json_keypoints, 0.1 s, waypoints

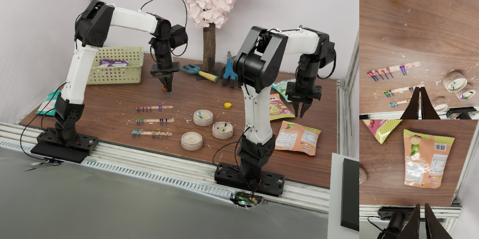R 204 -415 139, 4 1 -100, 1 -100 -1, 11. L 318 57 87, -1 -16 -99, 21 -97 15, 4. Camera -916 -390 828, 79 26 -56, 31 -95 0
{"right": {"points": [199.2, -415.5, 259.3, 203.7, -399.3, 139.5, 203.9, -430.3, 139.3]}, "left": {"points": [319.5, 75.4, 205.6, 320.8, 44.9, 88.9, 315.6, 68.4, 85.2]}}

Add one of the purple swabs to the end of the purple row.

{"right": {"points": [198.8, -414.6, 259.2, 203.7, -398.5, 139.4, 203.4, -429.7, 139.2]}, "left": {"points": [318.5, 78.7, 161.4, 305.8, 57.8, 43.4, 297.9, 78.5, 42.7]}}
